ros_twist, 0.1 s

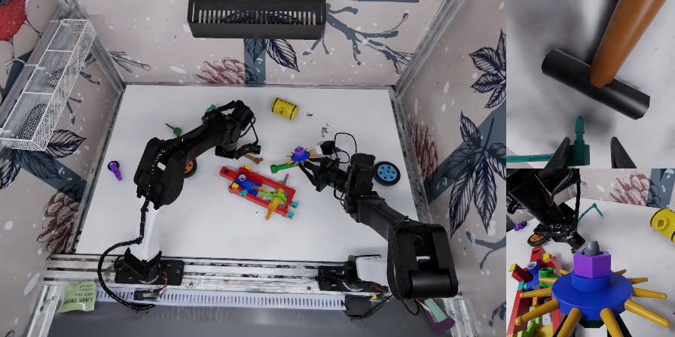R 318 -160 126, 58 75 -31, 72 -65 -23, 25. L 428 106 30, 32 18 -93, -94 15 -29, 35. Camera -100 -22 908, 45 3 -89, 4 -100 -1

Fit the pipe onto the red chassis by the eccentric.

right_twist: {linear: {x: 0.000, y: 0.000, z: 0.000}, angular: {x: 0.00, y: 0.00, z: 0.00}}
right_gripper: {position: 0.000}
left_twist: {linear: {x: -0.012, y: 0.016, z: 0.056}, angular: {x: -0.17, y: 0.05, z: 0.30}}
left_gripper: {position: 0.030}
